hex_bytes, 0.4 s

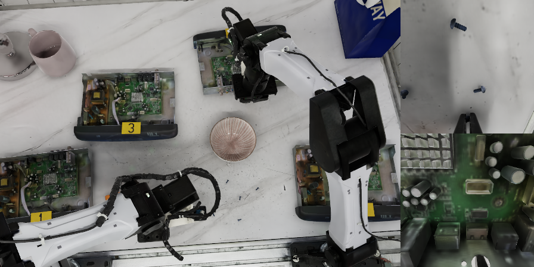R 130 817 370, 2 100 -2, 99 -2 13, 18. L -106 820 60, -2 100 -1, 8 0 -100, 4. Camera 833, 0 95 32, 100 0 0

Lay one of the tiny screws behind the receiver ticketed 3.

7F4802771803809813CD18037FD78280C8047E6FFF
